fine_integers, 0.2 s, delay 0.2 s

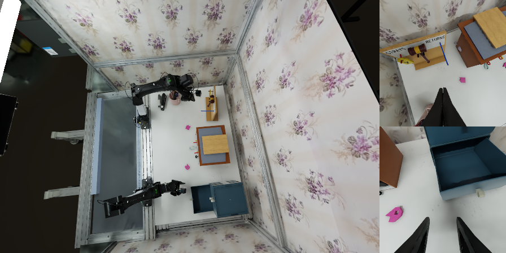R 284 -291 68, 76 -10 -65, -20 -98 -7, 45. L 425 303 288, 56 -25 -79, -40 -92 1, 0. Camera 352 -168 1279, 3 27 -96, 99 -11 0
28414,-29089,6789,28160,-3302,13129,4518,42512,30288,28755,27904,-5833,9480,0

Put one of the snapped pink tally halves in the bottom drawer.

27389,-25137,6927,27449,-7119,10795,4680,42502,30285,28748,27893,-5835,9476,0
